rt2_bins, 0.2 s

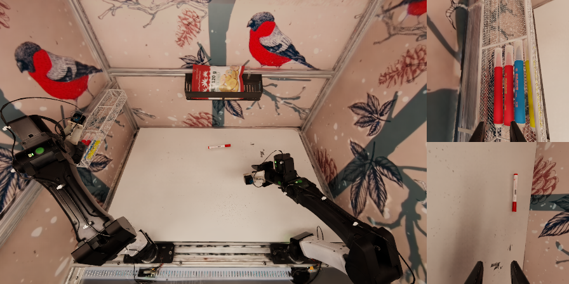R 319 -153 167, 64 47 -61, 64 13 76, 27. L 269 533 395, 63 42 -66, -1 -84 -54, 23. Camera -100 46 874, 64 0 -77, 0 -100 1

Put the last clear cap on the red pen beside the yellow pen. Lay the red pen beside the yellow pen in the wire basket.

0 128 128 128 128 128 128 179 139 110 130 129 127 112 194
